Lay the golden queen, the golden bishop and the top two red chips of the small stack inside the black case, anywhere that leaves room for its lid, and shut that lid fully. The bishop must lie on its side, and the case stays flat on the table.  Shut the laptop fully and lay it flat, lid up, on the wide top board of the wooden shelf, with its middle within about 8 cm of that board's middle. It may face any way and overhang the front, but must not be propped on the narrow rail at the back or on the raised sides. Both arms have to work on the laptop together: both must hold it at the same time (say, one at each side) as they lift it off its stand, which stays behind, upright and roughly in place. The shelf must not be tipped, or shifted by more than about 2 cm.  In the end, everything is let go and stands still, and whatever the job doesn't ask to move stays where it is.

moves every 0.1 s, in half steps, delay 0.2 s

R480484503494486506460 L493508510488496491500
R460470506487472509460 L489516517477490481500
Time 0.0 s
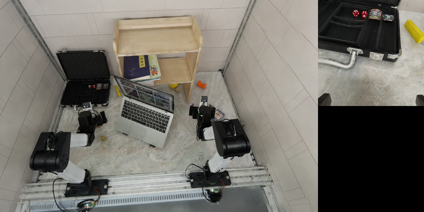C555 R561717399514534593401505513093 L403721388486547587598495519093

R443450509483460515460 L489514525467486472500
R435438510481456517460 L487514523464482468500
R432452502473452517460 L493522512458482466500
R430468492467450516475 L500532500452482463500
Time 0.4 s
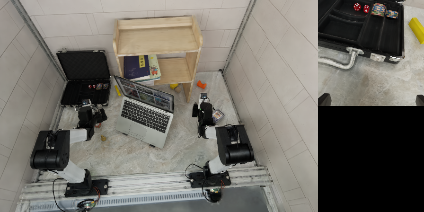C555 R557713400505538592400502504044 L403722391486554583597491522093

R429474484465448516493 L510530493450480463500
R429468480467448516500 L517524489450478463500
R427458476469448516500 L527518485450478463500
R427450472471448518500 L535516482450478463500
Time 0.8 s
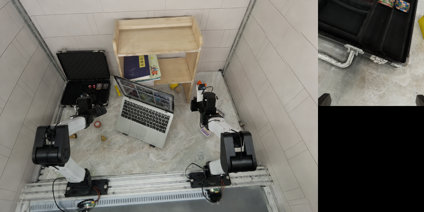C555 R547702402478547585402491480000 L402722396489572569592481535093

R428448464471446518500 L541514476450480465500
R428450458469446518500 L548512473448480465500
R431456452467446518500 L546510466448480465500
R433460446467446520500 L544508464448478465500
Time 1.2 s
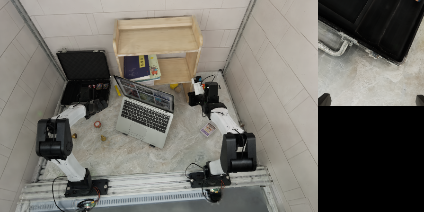C555 R537692401455553572411480459000 L406722397495585552584475548093

R435458442467448520500 L538508458448478465500
R437454438469448522500 L536506456448478465500
R437450438469448522500 L533502454448476465500
R437448436471446524500 L531496452448476465500
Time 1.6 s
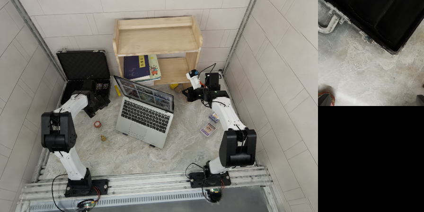C555 R528683397435556552425467443000 L412722396505594534575474561093

R436448434471446526500 L529492450450474467500
R432448428469446526500 L525490447448474467500
R426450418471450526500 L523492447450474469500
R425450412471454524500 L525492451450476469500
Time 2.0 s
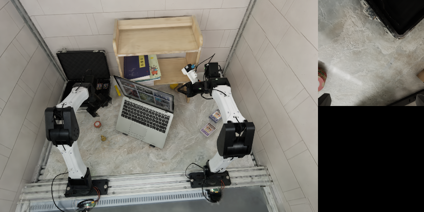C555 R521674393421553530443454432000 L417721394518597516565477572093

R440460419475464521500 L524494455457480474500
R448470417483474515500 L530494458455480474500
R453482413487482509500 L536494460454482471500
R462488424492488506500 L532494466461484476500
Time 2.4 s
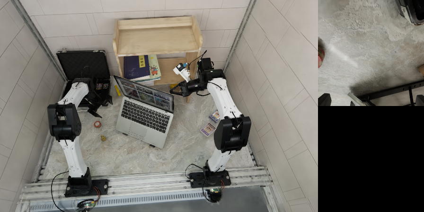C555 R511667384413548508462443428000 L420720391529596501555483582093

R462490424502494498500 L538498466459486476500
R462500430513500491500 L544500466457486474500
R465512438511504487500 L543498474461488476500
R463526440513506483500 L552504473459488474500
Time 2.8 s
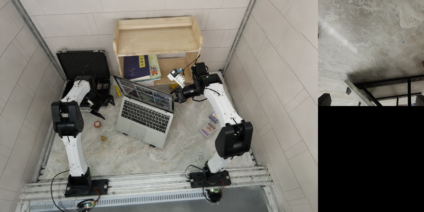C555 R505668373412548502467441427000 L425721390539592489549489587093

R463540446513508479500 L558502469457490474500
R467546450511508479500 L560502473459490474500
R468554458511508475500 L544496472467492480500
R474562469514510473500 L526490471473492486500
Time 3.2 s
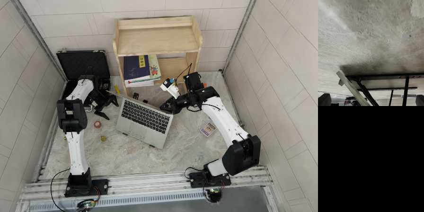C555 R498672362417555506462451422000 L431723390549585480544496589093

R477562477514510473500 L513484475480494491500
R483572483514510471500 L509484478482496493500
R486576493516510469500 L507488480484496495500
R490572497514508471500 L507488480484496495500
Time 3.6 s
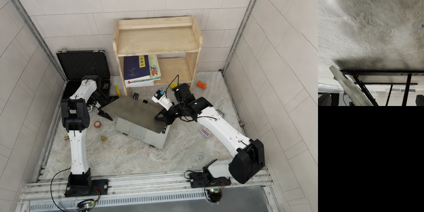C555 R493682354425565509456461419000 L435724389553581475543499590093

R494576508514508469500 L505492480486496497500
R493584516512506467500 L503496484488498497500
R495584518510506468500 L503498490492498500500
R501584522508504466500 L500500496
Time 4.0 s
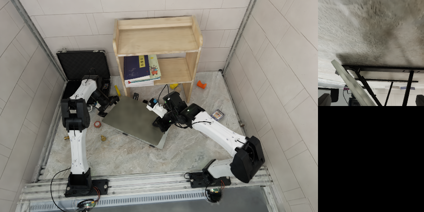C555 R490692352435574515451473417000 L435723387555579472542503591093

R506574528508502468500
R506564530508500472500
R505550526509500476500
R503534524509498480500
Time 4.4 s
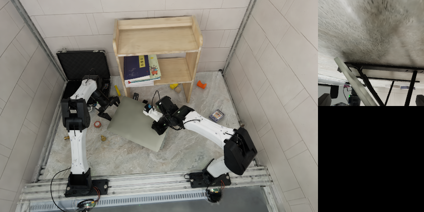C555 R489703354445582516447481418000 L435722386555578470542506591093

R503524524509498484500
R501520524507496486500
R501516522507496488500
R501512522507498488500
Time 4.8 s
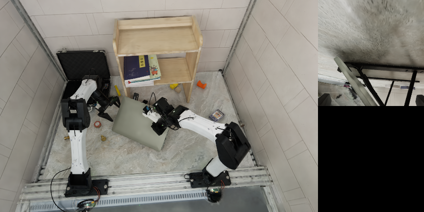C555 R490711357455588517445487417000 L435722386555578470542505591093

R503512522505498488500
R503512522505498488500
R505514520505498488500
R505510512505498490500
